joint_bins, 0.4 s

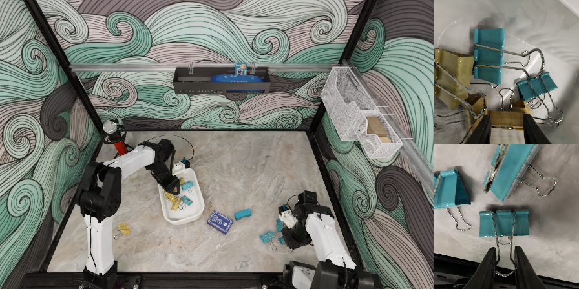R joints -13 63 32 -59 -3 -30, 137 -328 41, 0 5 -100, 30 -95 -4, 18. L joints -19 121 91 -62 19 28, 348 126 49, -14 -29 -95, -71 -63 30, 37. Camera -134 -60 893, 66 0 -75, 0 -100 0

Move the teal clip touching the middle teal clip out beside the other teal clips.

129 128 128 128 128 129 0 128 128 128 128 128 128 102
